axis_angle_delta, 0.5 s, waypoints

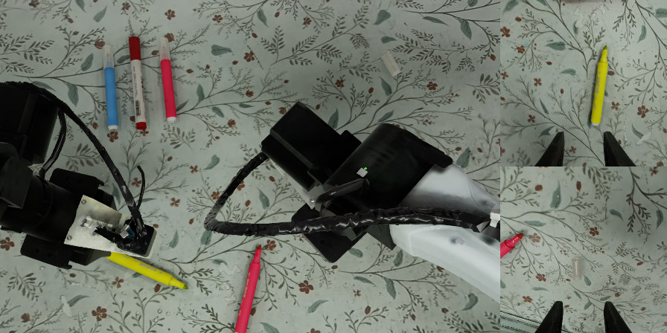R 244 -128 102, 4 -3 -100, 54 -84 5, 35. L 275 149 90, -16 -34 -93, -89 46 -1, 36. Camera 154 -6 750, 26 -5 -97, -17 -99 0

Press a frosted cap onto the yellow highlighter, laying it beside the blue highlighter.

right position: -1.4 -0.5 -2.6; rotation: 0.26 0.76 -0.59 4.2; gripper: 3.6
left position: -2.6 -1.3 -1.4; rotation: -0.25 0.39 -0.89 6.5; gripper: 3.6
